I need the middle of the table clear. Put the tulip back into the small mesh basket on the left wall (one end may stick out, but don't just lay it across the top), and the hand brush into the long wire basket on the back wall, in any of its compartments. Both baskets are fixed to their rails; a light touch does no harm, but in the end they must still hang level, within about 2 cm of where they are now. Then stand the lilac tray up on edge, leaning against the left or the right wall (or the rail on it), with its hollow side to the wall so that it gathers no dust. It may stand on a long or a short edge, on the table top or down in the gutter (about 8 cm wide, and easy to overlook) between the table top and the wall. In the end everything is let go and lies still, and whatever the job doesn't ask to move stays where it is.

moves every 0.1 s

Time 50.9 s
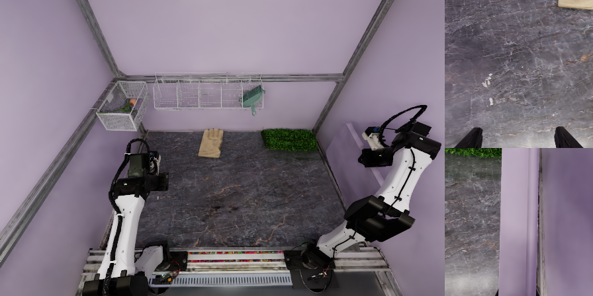C551 R644651361506588548600492503014 L436669349504585552600497499060

R486516489493497510490
R486516489493498510490
R488513490494499508490
R490511491495499506490
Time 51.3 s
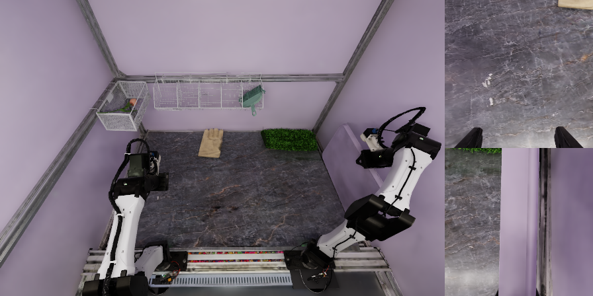C551 R642653360500589546600497505014 L436669349504585552600497499060

R493510493495500505490
R496506495497500503490
R499503498
hold
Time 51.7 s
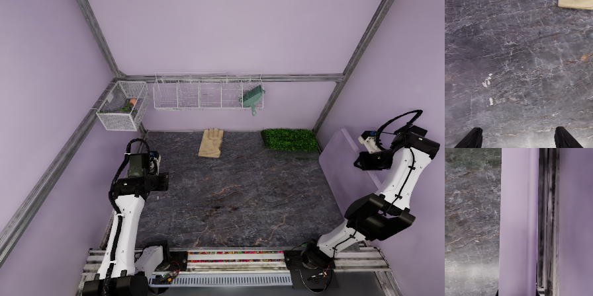C551 R641655359497590542600501505014 L436669349504585552600497499060

hold
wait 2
R504509501
R507519501
R508522501
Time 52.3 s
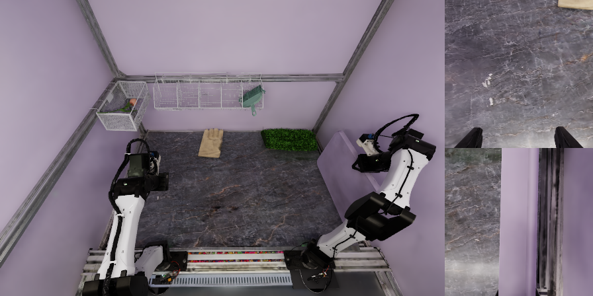C551 R641661358494592540600504505014 L436669349504585552600497499060

R508515501503500497490
R506502503504500495490
R504499501502500495490
R503496499501500496514
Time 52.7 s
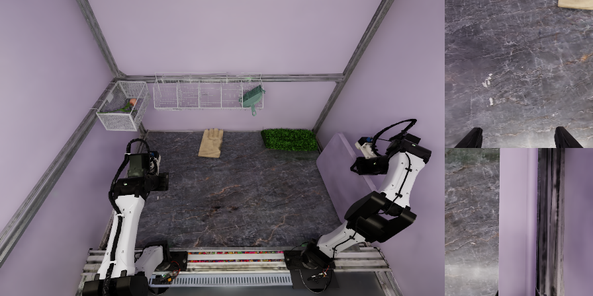C551 R642664359494591542600504506014 L436669349504585552600497499060

R502496498501500496509
R502496498501500496507
R501496497500500497500
R500498496
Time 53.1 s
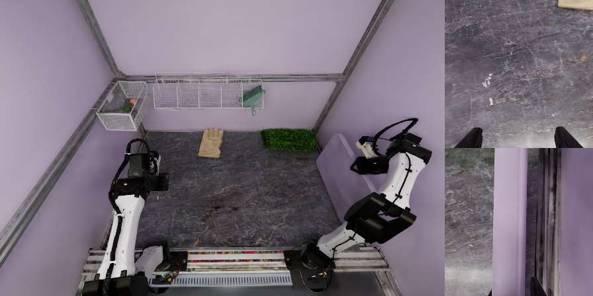C551 R642663359496590544600502506023 L436669349504585552600497499060

R501500497
R501501497
R498499497
R495497497
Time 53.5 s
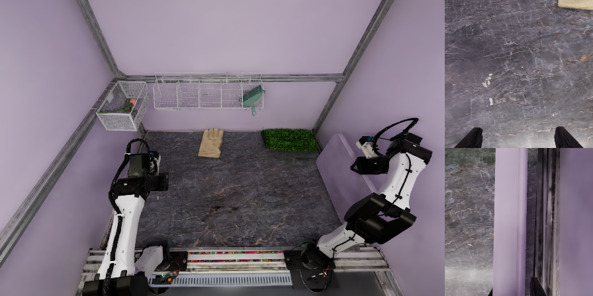C551 R643663359497590544600501506023 L436669349504585552600497499060

R500497498499501497504
R506498498499501495500
R510500499499501494506
R514502501499500492500
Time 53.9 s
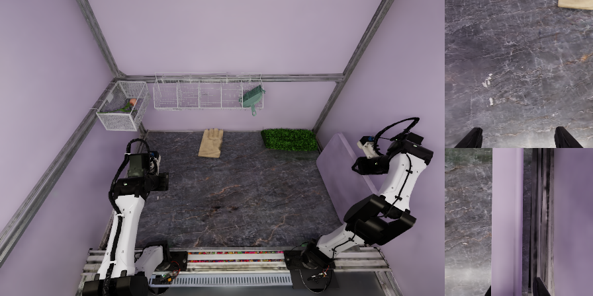C551 R644662358501590543600496505028 L436669349504585552600497499060

R516503501499500491506
R518503502500500491500
R518503502500500490509
R519502502501500488507
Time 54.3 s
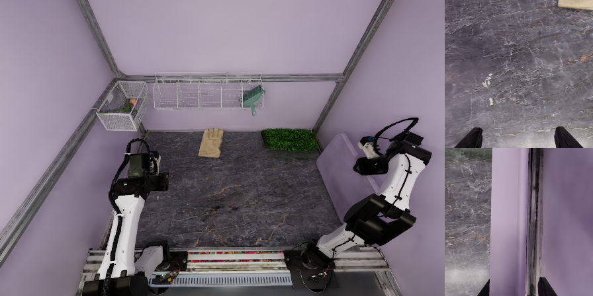C551 R648664359508590543599489506037 L436669349504585552600497499060

R520502501501501487510
R521501501501501486507
R522500502501501486511
R523501502501501486508
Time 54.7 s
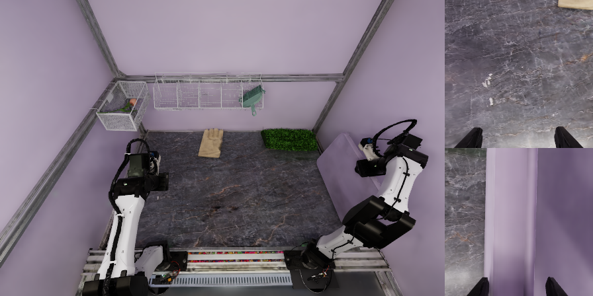C551 R652665358518588543597477506050 L436669349504585552600497499060

R522501503501500487509
R521501503501500487505
R520500503502501488507
R517499502502501489505
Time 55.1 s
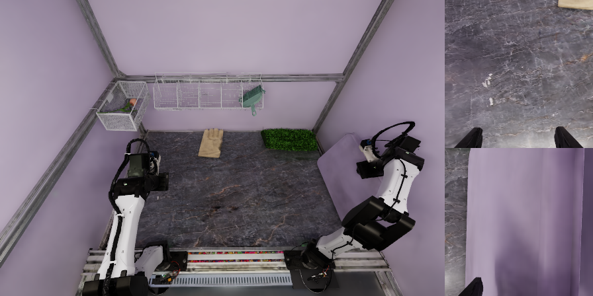C551 R656666359526586543594468507058 L436669349504585552600497499060

R515498502502501491505
R514498502501501492500
R512493502501501494500
R510488501501501496500
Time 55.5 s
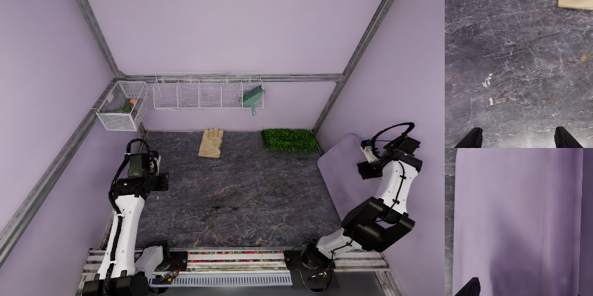C551 R659667359532584543592461507063 L436669349504585552600497499060

R508483501
R507478501
R501472501
R494470501
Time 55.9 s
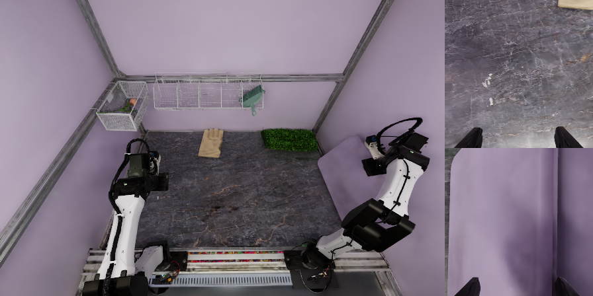C551 R660658359536581546590457505063 L436669349504585552600497499060

R479476501501500505500
R467485500502500510500
R464496500502500512500
R459495500506500514500
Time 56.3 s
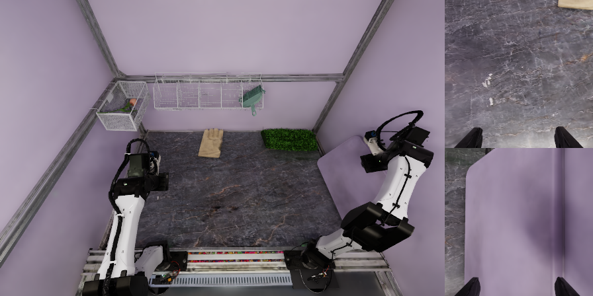C551 R654653359532582547592461506063 L436669349504585552600497499060

R455492500510500515500
R449494501511500516500
R460498503508500514500
R461499505508500515505
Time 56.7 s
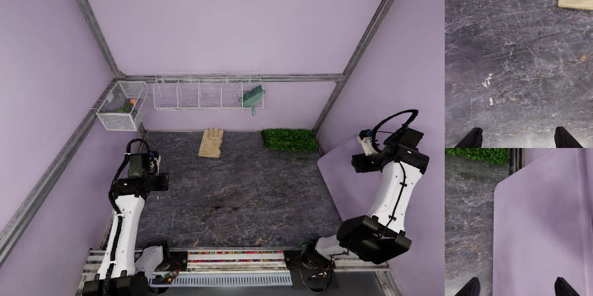C551 R640649358522580556595470504064 L436669349504585552600497499060

R460500505509500516505
R455501505510500517500
R463496505509500514500
R469493507510501512500
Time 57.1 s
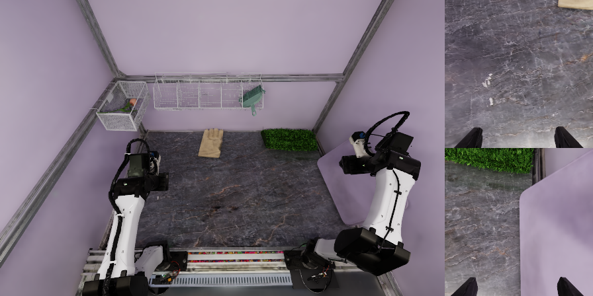C551 R629650357513579560598481504067 L436669349504585552600497499060

R475494509509501511500
R476498508507501510500
R479496508507501509500
R483496508506501508500
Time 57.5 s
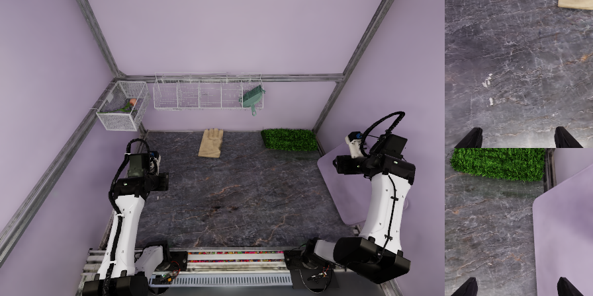C551 R621649357507576565599489503067 L436669349504585552600497499060

R486496508506501507500
R487497508505500507500
R488497508504500506500
R488497507504500506500
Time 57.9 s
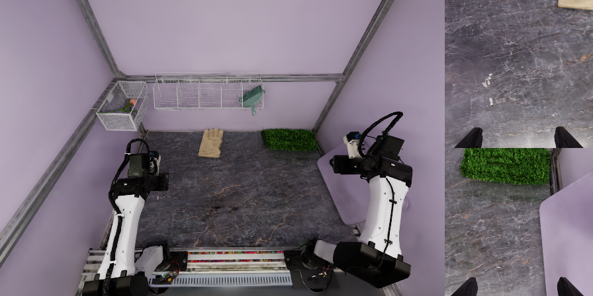C551 R618648357504574567600492502067 L436669349504585552600497499060

R488497507505500506500
R491497506504500505500
R494497507503500504500
R496497508503500503500
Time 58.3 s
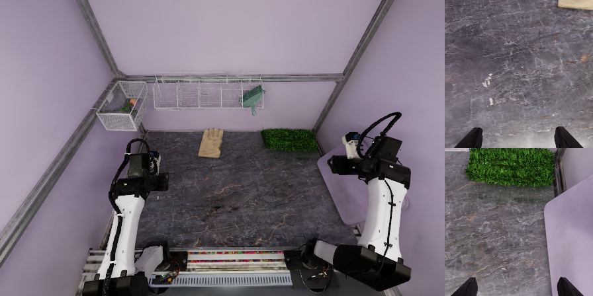C551 R616648357503573568600495502067 L436669349504585552600497499060

R497497507503500503500
R497497507503500502500
R497498507502500502500
R498499506
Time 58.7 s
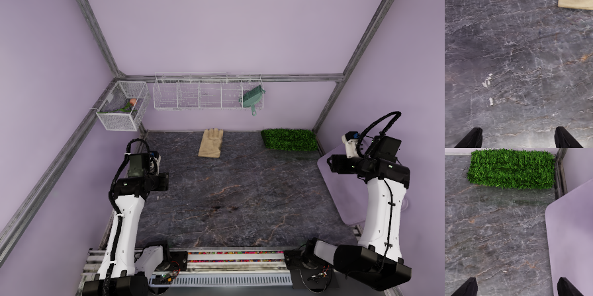C551 R616647358502572569600496502067 L436669349504585552600497499060

R499499504
R500500503
hold
hold
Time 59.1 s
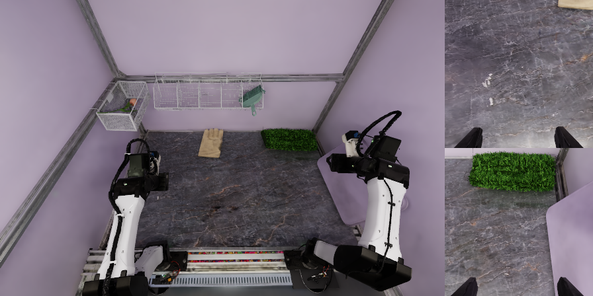C551 R615647359502571570600496501067 L436669349504585552600497499060

hold
hold
hold
hold
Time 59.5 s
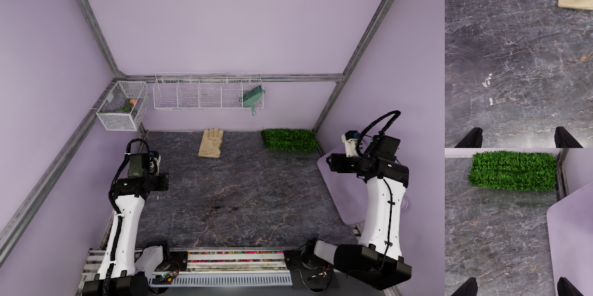C551 R615647359501572570600497501067 L436669349504585552600497499060

hold
hold
hold
hold
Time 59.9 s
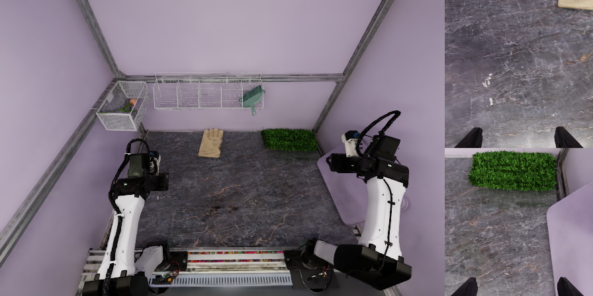C551 R615647359501572570600497501067 L436669349504585552600497499060

hold
hold
hold
hold
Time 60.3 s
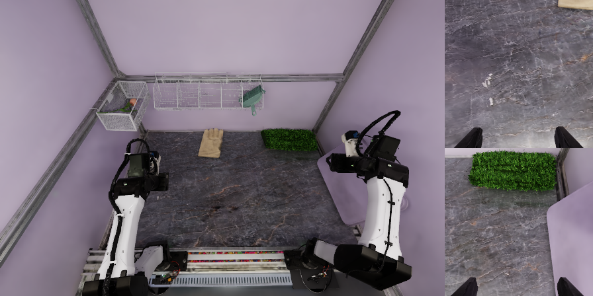C551 R615647359501572570600497501067 L436669349504585552600497499060

hold
hold
hold
hold
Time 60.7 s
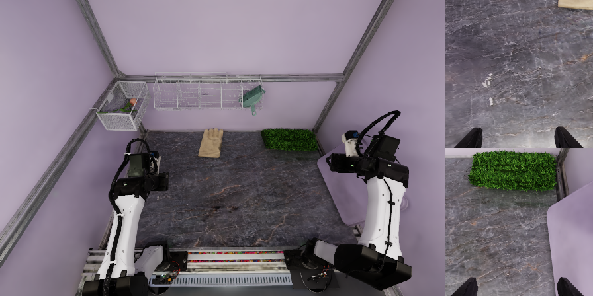C551 R615647359501572570600497501067 L436669349504585552600497499060

done
